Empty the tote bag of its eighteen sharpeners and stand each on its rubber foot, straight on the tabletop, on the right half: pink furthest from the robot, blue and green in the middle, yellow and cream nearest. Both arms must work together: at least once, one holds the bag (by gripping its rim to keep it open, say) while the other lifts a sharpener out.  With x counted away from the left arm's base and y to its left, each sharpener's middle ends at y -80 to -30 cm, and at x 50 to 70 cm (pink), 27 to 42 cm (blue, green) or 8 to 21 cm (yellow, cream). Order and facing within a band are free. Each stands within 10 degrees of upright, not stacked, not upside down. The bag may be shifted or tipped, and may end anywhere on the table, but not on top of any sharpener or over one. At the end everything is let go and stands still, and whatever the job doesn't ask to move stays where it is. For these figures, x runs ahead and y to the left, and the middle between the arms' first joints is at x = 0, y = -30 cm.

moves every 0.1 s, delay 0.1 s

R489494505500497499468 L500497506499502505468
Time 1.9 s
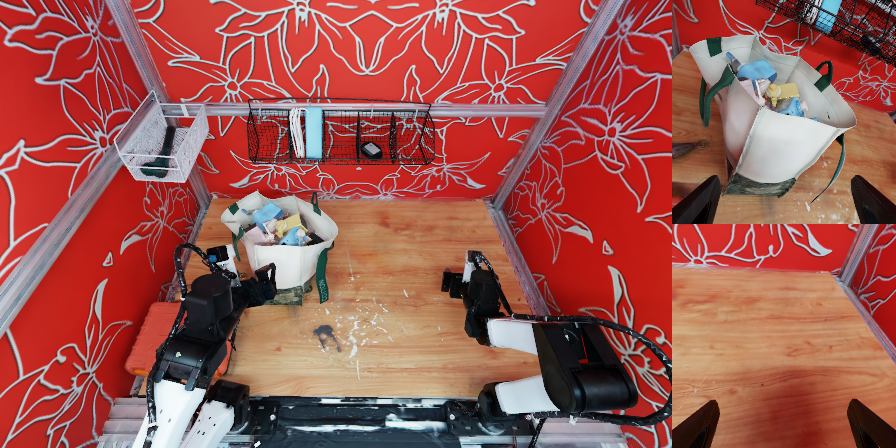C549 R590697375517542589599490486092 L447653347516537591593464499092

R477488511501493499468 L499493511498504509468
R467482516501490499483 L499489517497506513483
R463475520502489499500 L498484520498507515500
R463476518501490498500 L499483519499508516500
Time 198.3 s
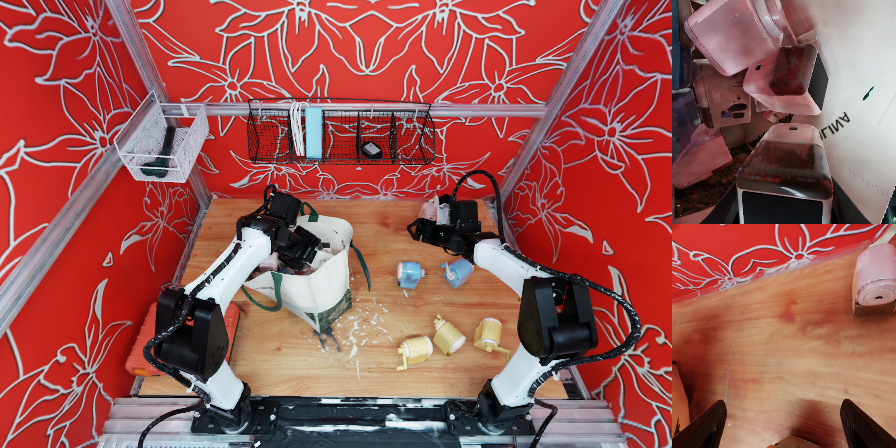C549 R557682401462563568589544509081 L479675372545584530552448568053

R476487463495494515500 L494437514521499495490
R476487462495493515500 L493435512522499495490
R478490462495494515500 L493437511522499495490
R478489461495493515500 L492433508523500495490
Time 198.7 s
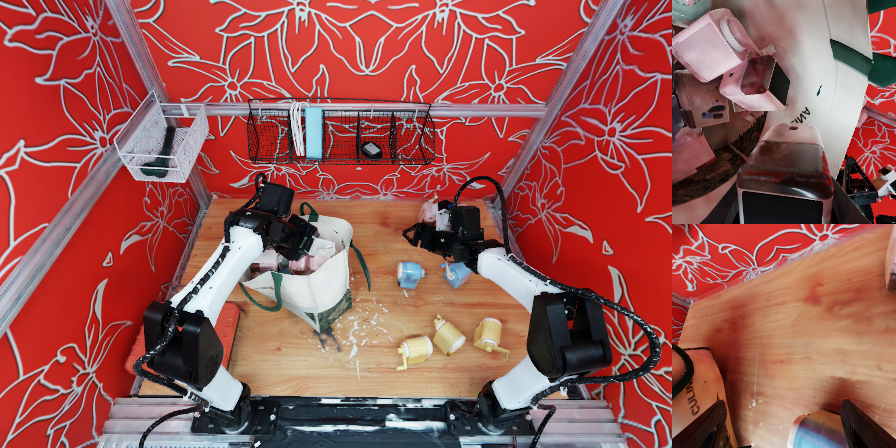C549 R551678392451560564582556510081 L478663375546579541549439562053

R478487462495493515500 L492431507524500495490
R479486463495493515500 L492429507524500495490
R479485463495493515500 L492426503525500495490
R480486462495493514500 L492425501526500495490
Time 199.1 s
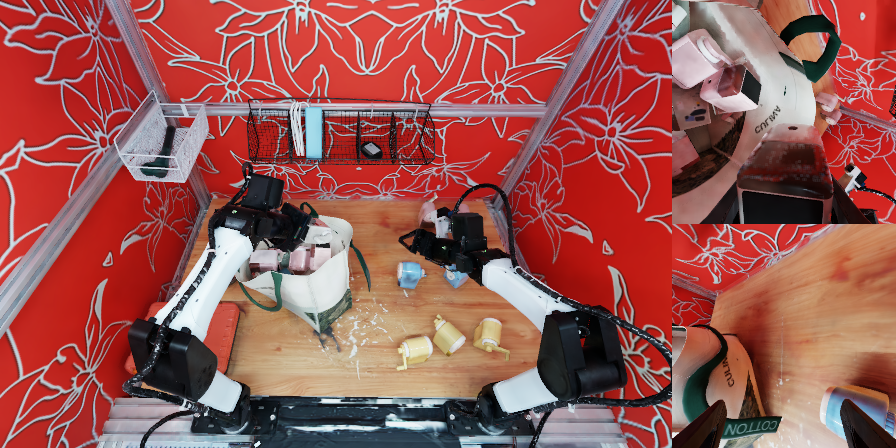C549 R546675383441555559574566511081 L476651376548571551545430555053

R480487461494493514500 L492425498526500495490
R485491470496494511500 L494438499522500496490
R486491471495494511500 L494436497523501496490
R486492470495493511500 L493434494524501496490
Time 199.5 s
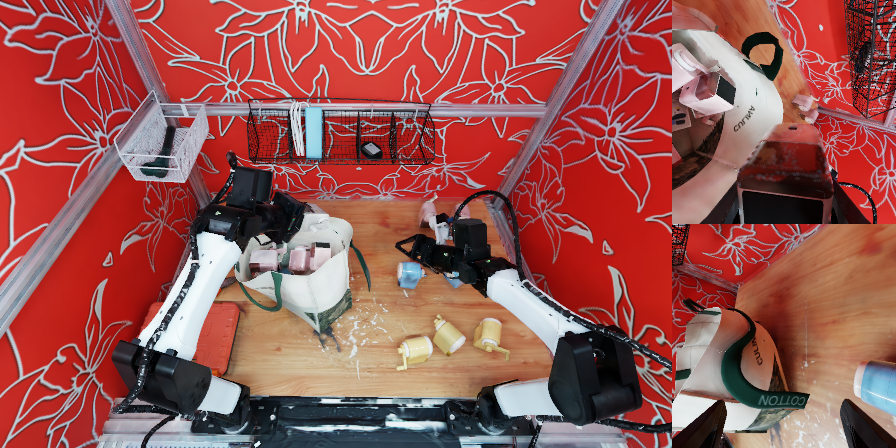C549 R541671375433550555565575512081 L474638375550562560543422546053

R484490464495493512500 L492428491526501496490
R487490469496493510500 L494433492524501496490
R488489470496493511500 L496431488525502495490
R488489469495493511500 L497431484525503495490
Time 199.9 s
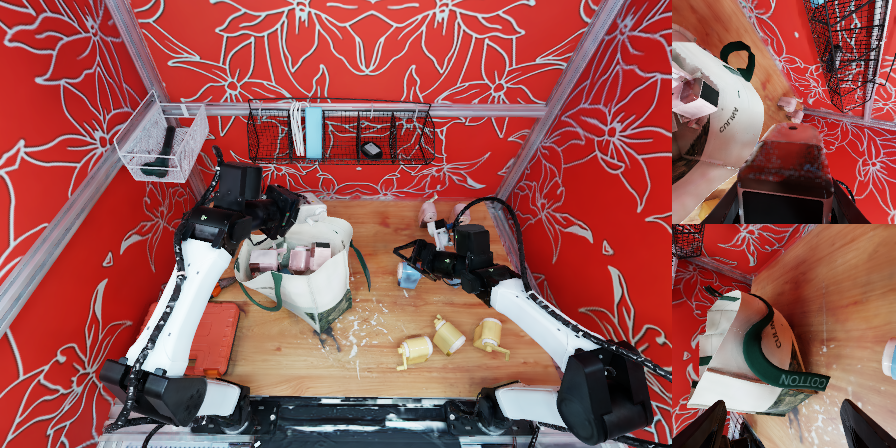C549 R537668368426545550558581512081 L473627373551554567541416537053

R486490464494492512500 L497429480527504495490
R488491469495493510500 L498435483525504495490
R489489468495493510500 L503435476525507494490
R489489466495492511500 L508437471525510494490
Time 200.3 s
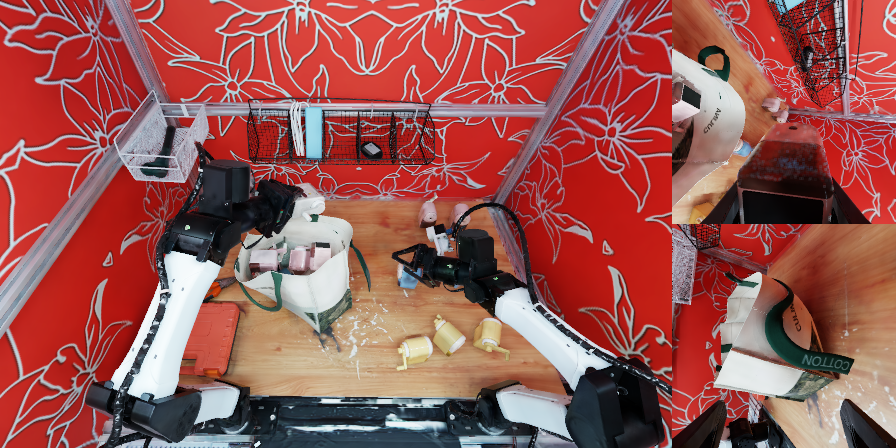C549 R534664360420540545549586511081 L472617369553545572538412527053

R489489463494491512500 L511439468525512494490
R488486459494490513500 L519450464523516493490
R488484457493490514500 L528464461520521493490
R490487462494491512500 L527475468516519494490
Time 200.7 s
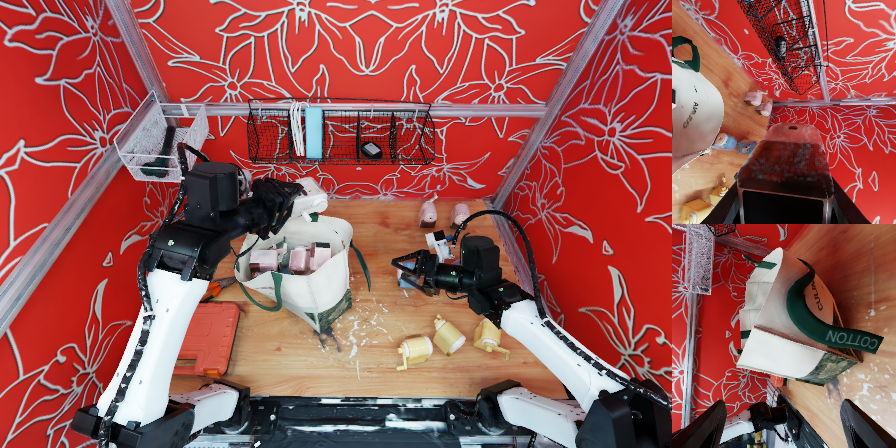C549 R531660352414533539539592510081 L475609361561534571536408513053

R492487463493490512500 L528489474512519495490
R493488464493490512500 L528497477510519495490
R494489463493490511500 L528501477508519495490
R494487462493490511500 L527502475508519494490
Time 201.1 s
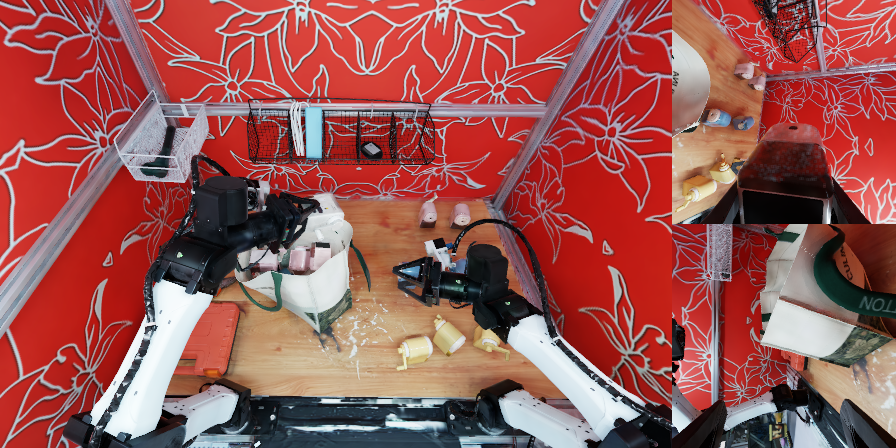C549 R529655342408524531528596507081 L484614354573533559535407509053

R496486463493490511500 L526501474508519493490
R497487463493489511500 L526503473507520493490
R498493472494491508500 L518492479509515493490
R498493472494491508500 L517493479509515493490
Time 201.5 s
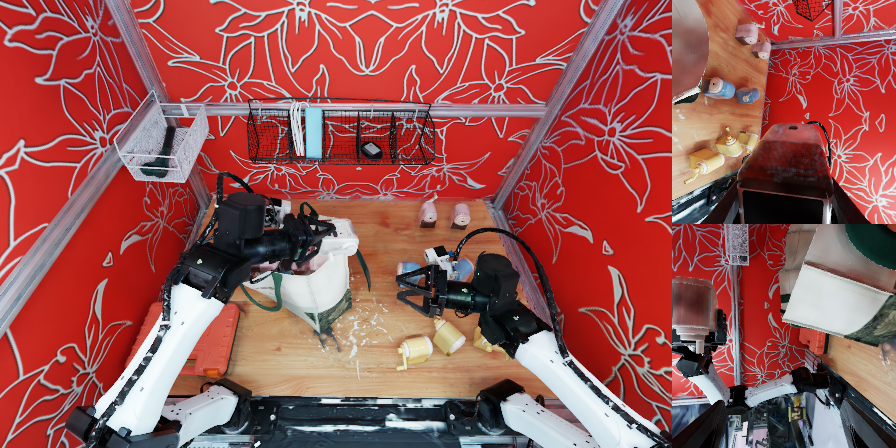C549 R528649333404515523517598505081 L491625348582536544535407511053

R499493470494491508500 L517497477508515492490
R500492466494490509500 L520505472506517492490
R501493472496491507500 L516499477507515492490
R501494477496492506500 L514497475507515491490
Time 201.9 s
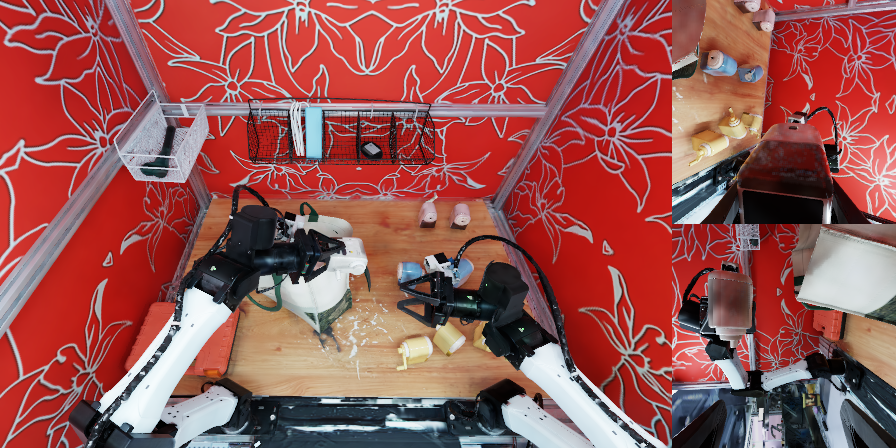C549 R527646326402508517508600501081 L496633342587537532535407512053

R501497479495493505500 L513498473508515490490
R501498478495493505500 L515504467506517489490
R501499480497494503500 L512498473506514490490
R501501486498495502500 L509493473508514488490
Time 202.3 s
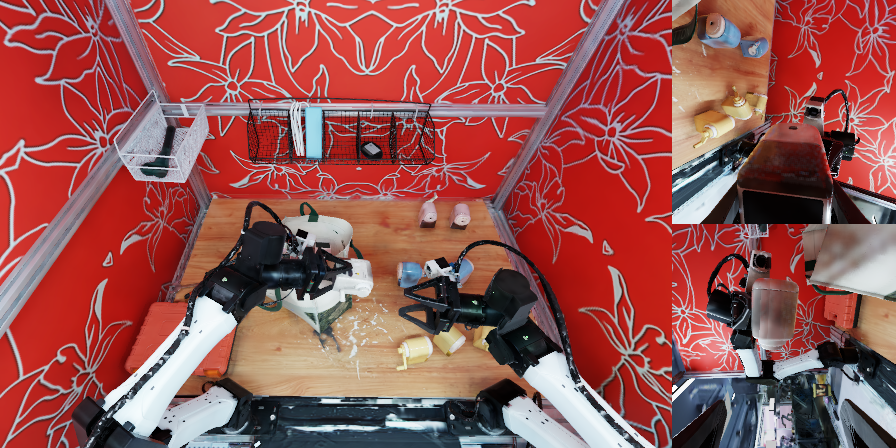C549 R527643321401503512503600498081 L500642335591536519534407512053

R501504491498496501500 L506489473510513486490
R500505493498497500500 L505490470510514486490
R501506494 L505488472510513487490
R501507495 L504484477511511488490
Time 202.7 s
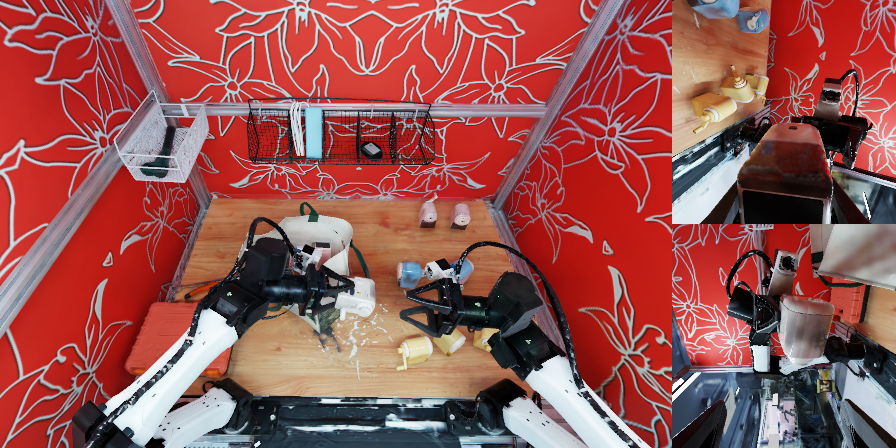C549 R528641319400501510501600498081 L501648328594531510530405511053

R501507495 L503481483510509489490
R501507496 L501480484511508489490
R500504497 L500480485511507489490
R500502499 L499481484511507489490
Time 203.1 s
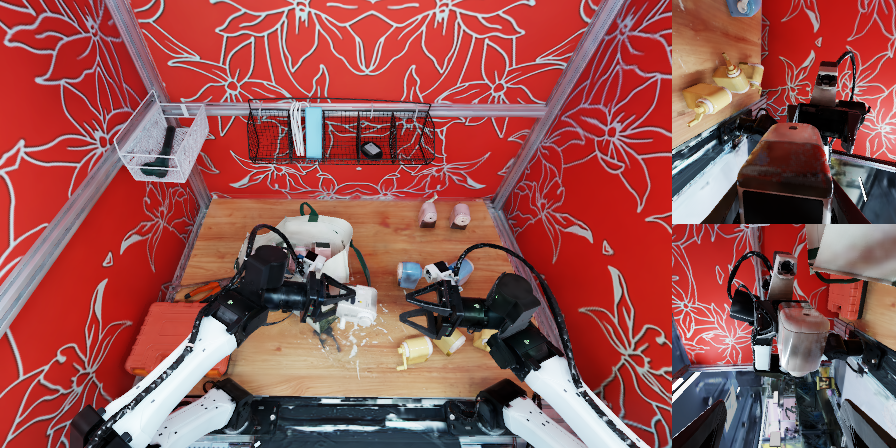C549 R528643319400502508502600496081 L502649325596527506526404508053

L499481483511507489490
L500480484511507489490
L500481483511507489490
L500481486511507490490
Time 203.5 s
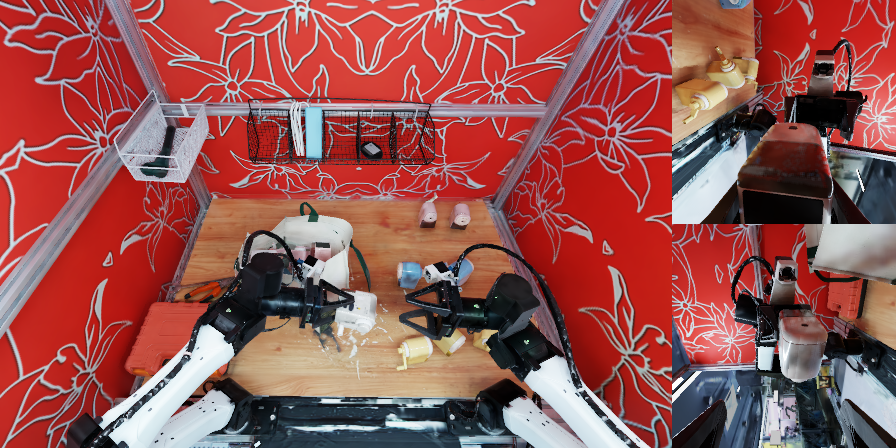C549 R528643319400502508502600496081 L502650321597523503523403505053

L499481489510506492490
L500480491510505493490
L499481492509504493490
L499481493509503493490
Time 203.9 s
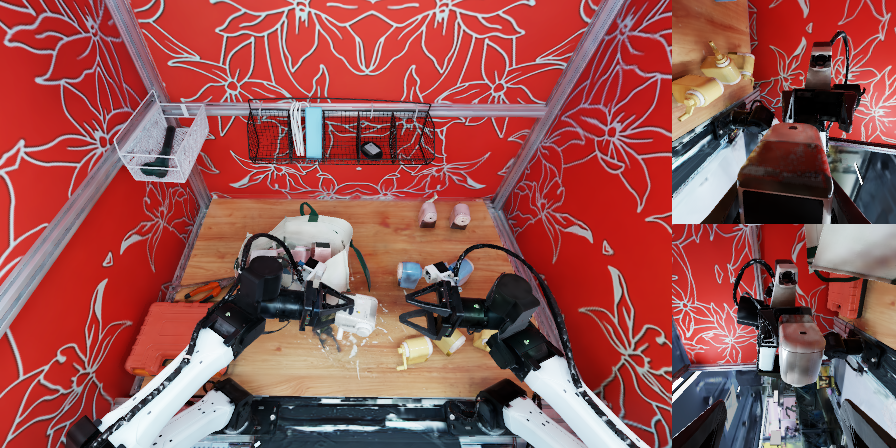C549 R528643319400502508502600496081 L502649320598521502521402503053

L499482493509504493490
L500484494508503494490
L500490497505502496490
L500496499503501498490
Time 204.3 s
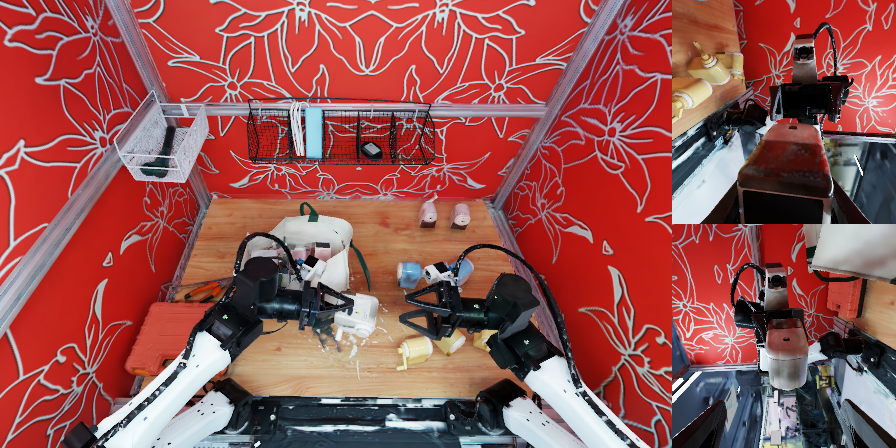C549 R528644319400502508502600496081 L501645318599516500516401496053

hold
hold
hold
hold
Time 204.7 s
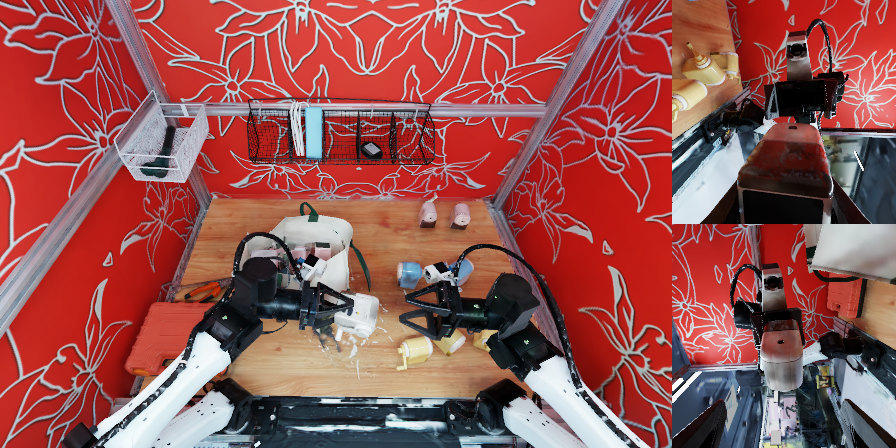C549 R528644319400502508502600496081 L502644318599514499514401494053

R493500500502500500500
R485499500504499500500
R475498501506499500500
R469496506507501500500
R466494510507503501500
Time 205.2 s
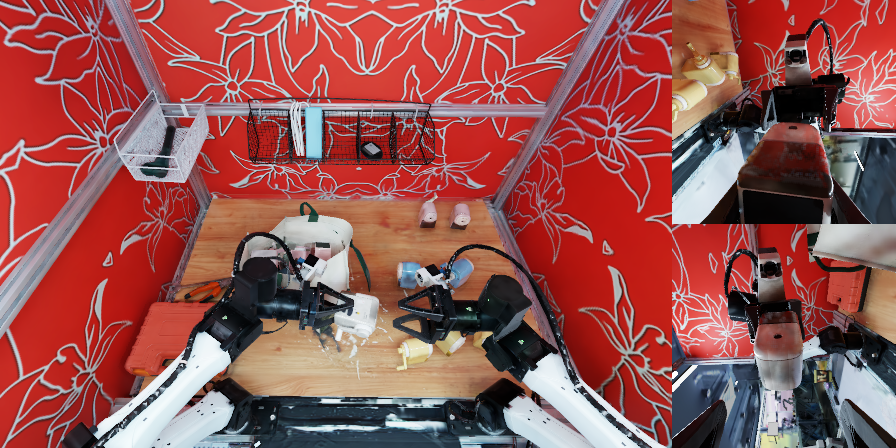C549 R522645316400503502503600498081 L502644318599514499514401494053

R466488512507505503500
R470481513508506504500
R472478513508507505500
R477482510506505504500 L502500499
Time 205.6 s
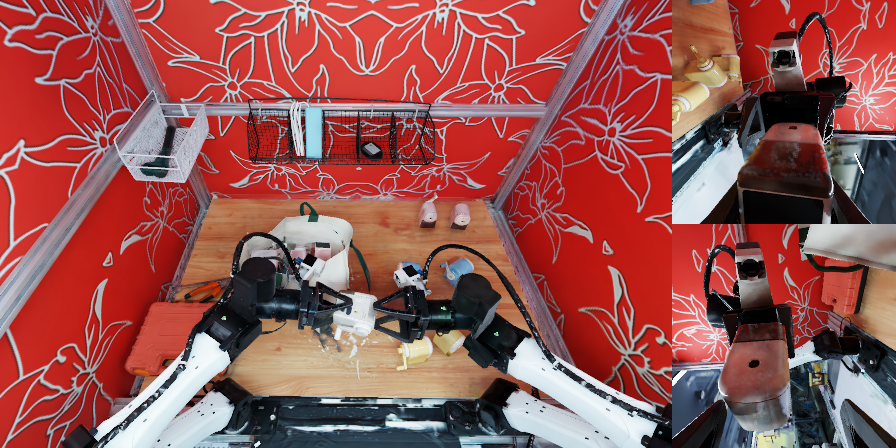C549 R512648317400506501506600498081 L501645318599514500514401495053

R483483510505505504500
R491483510504505505500
R494482507504504505500
R497482506504503505460 L501498501
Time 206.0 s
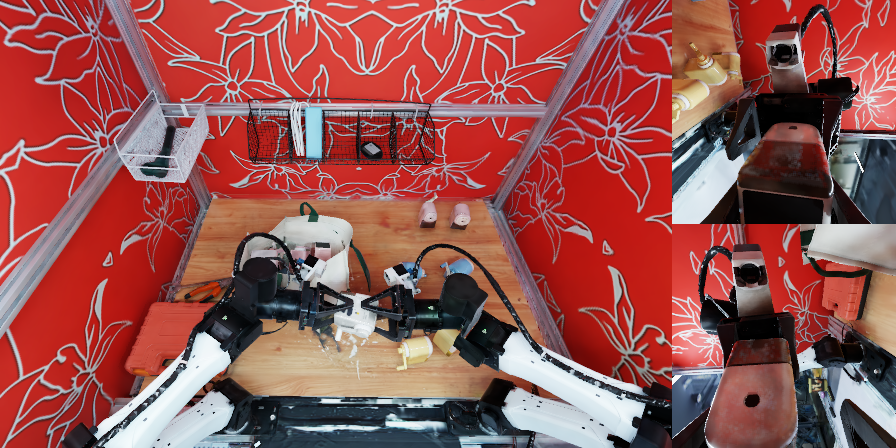C549 R507648318400507504507600499081 L501645318599515500515401495053

R497483505503502504460 L500498501
R498488504502502503460 L500496501
R498494503500501501460 L500494500
R498494503500501501460 L500495500
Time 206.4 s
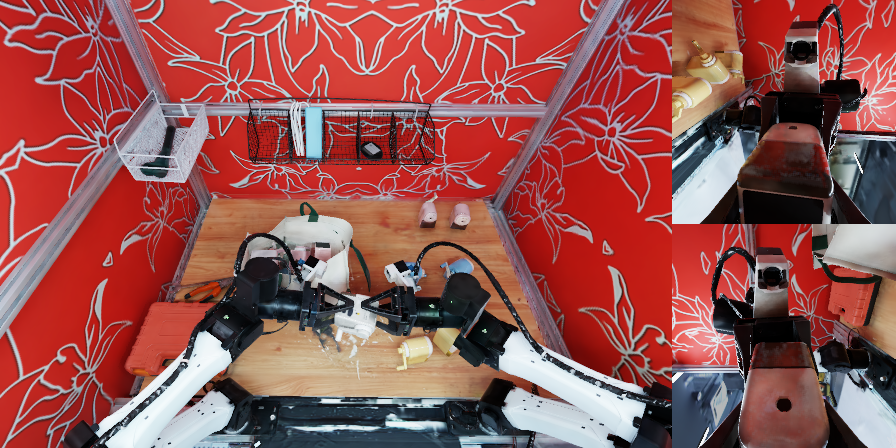C549 R507645319400503505504600503048 L502646318599516499516401497053

R498494503500501501460 L500494500
R498494503 L500495500502500499520
R498494503 L500495500502500499520
R498494503 L500495500502500499518
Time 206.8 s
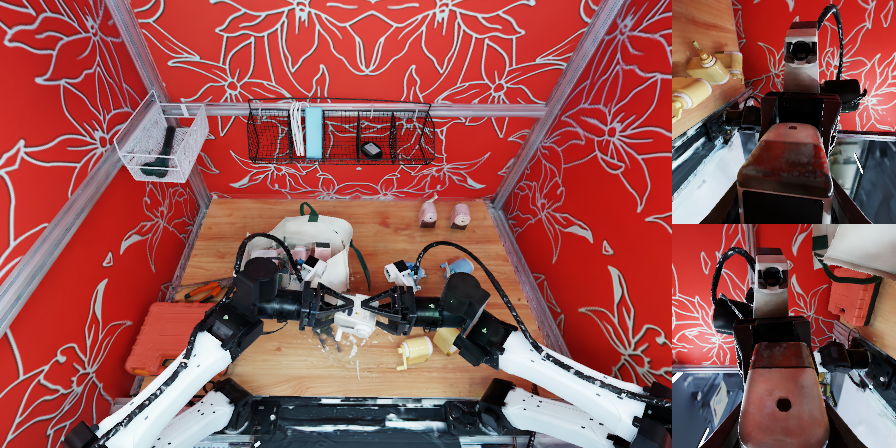C549 R506646319400504505504600502048 L502645318599515500515401496062

R500491500
R501492499
R501494498 L500502499
R501495498 L490502499
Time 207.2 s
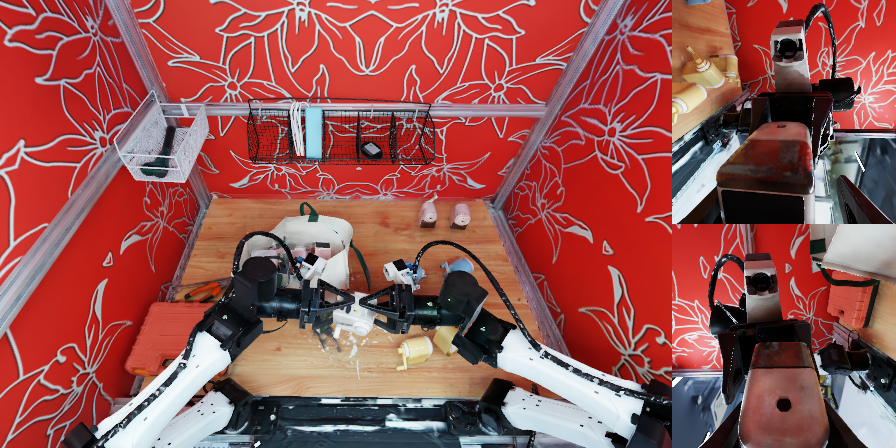C549 R506645320400504506504600501048 L502644319599514500514401494071

R501495498 L481500499
R501495499 L468498499
R501497499 L461497500498500502500
R503508502499502496490 L467494506500497504506
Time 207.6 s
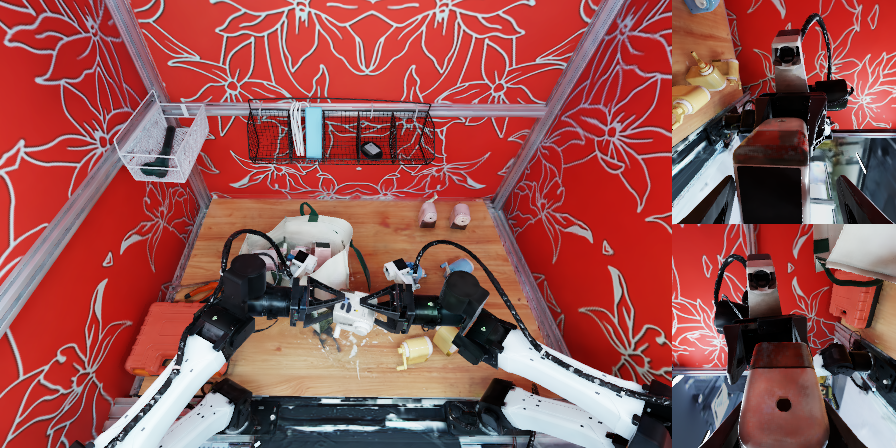C549 R506644320400503506503600502048 L495642320599513503513401491071

R506518506497503491490 L476493511501495507506
R511530510495505485490 L486495521502492510500
R515538513493506480490 L490498531503488512500
R514533511495505483490 L492509528499489511500
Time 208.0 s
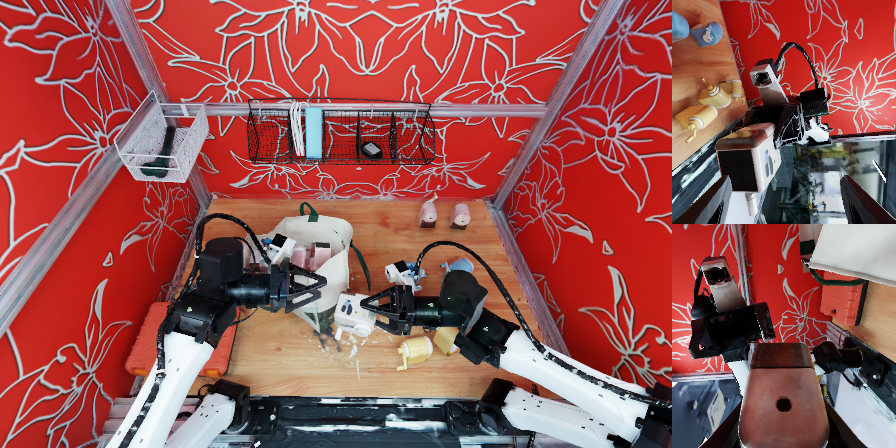C549 R507648321401511508511599498048 L488633325598516512518403481077

R518535510494506482490 L491513532500487513500
R522537508494506480490 L489514539501485514500
R519530507495505483490 L490510533501487512500
R524530506495505482490 L489514537502486514500
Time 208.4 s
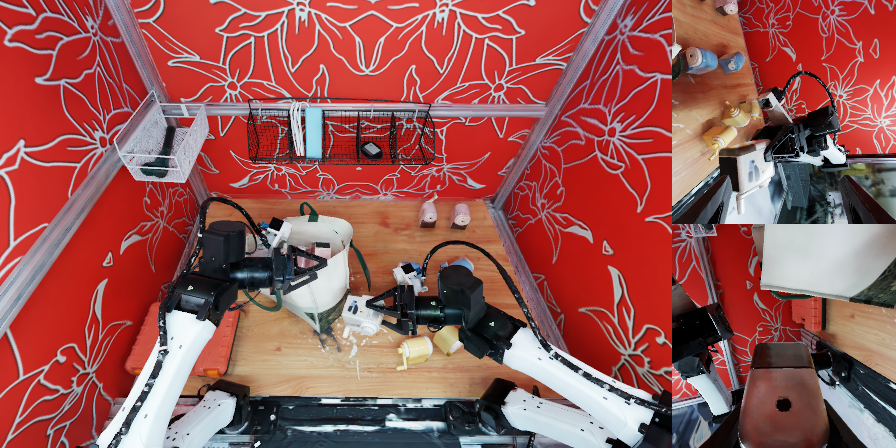C549 R512657324405528514527596491048 L486632335594525523530407479077

R528532506494505481490 L488519540502485515500
R526528505495504483490 L488518536501487514500
R530526503495505482490 L487522538501487515500
R534526501494505480490 L486524540502487517500
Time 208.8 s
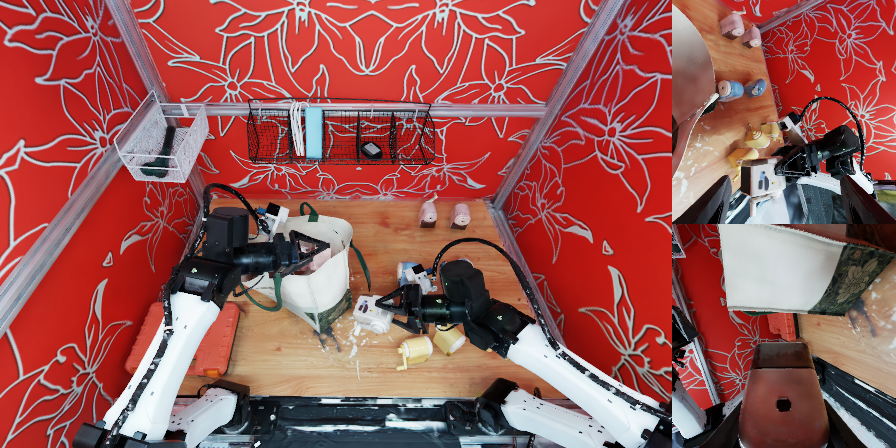C549 R519663327411543518540590484048 L485633346588533535542412477077

R533523501495504482490 L487523536501488516500
R538522500494504481490 L487528538501488517500
R542523497494504480490 L486531538501488519500
R538520496494504482490 L487530534500490517500
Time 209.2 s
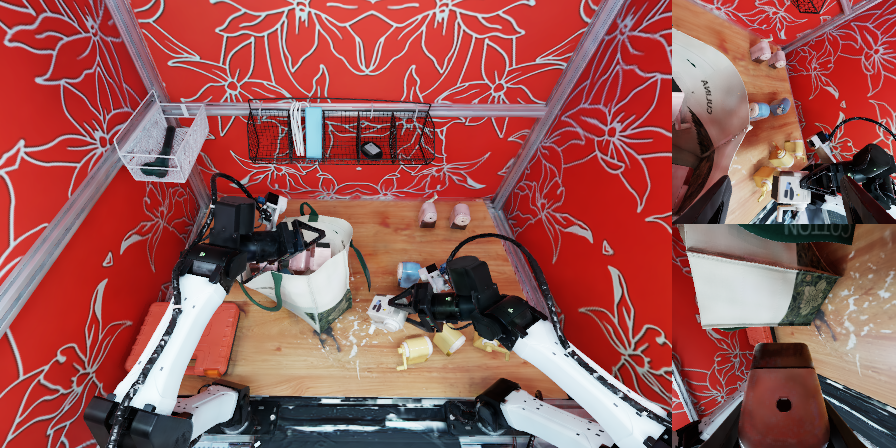C549 R529667330421556523552582478048 L482637357578542546556420478077

R541518494493504482490 L488532533500491518500
R544516492493504481490 L488534533501491519500
R543514492493504482490 L489532530501492518500
R545512491493503482490 L489534529501492519500
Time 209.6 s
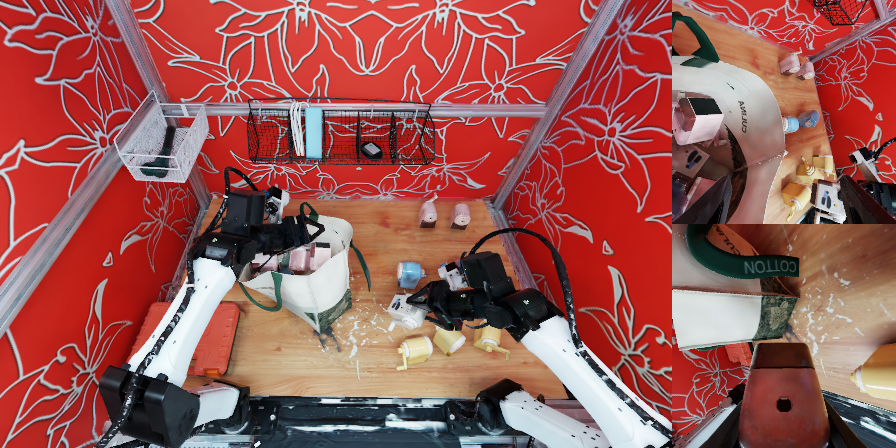C549 R541669332433569528562573472048 L480644367567553553570431481077

R546512489492503481490 L489533529501492519500
R547510489492503481490 L490531528502492519500
R547509487491502482490 L491533526501493519500
R548509485490502482490 L491534523501493519500
